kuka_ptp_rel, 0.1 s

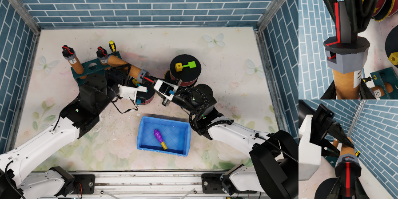R joints 32 88 35 53 -27 -25, 330 -16 218, 53 85 -1, 77 -48 41, 20. L joints -34 79 47 15 -4 88, 369 67 223, 82 -48 -30, -27 14 -95, 37. Camera 10 -12 845, 37 1 -93, 0 -100 -1

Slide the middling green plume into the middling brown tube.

R: PTP_REL {A1 0.03, A2 0.08, A3 -0.06, A4 0.24, A5 -0.04, A6 5.33}
R: GRIP(8.2)
L: GRIP(26.2)
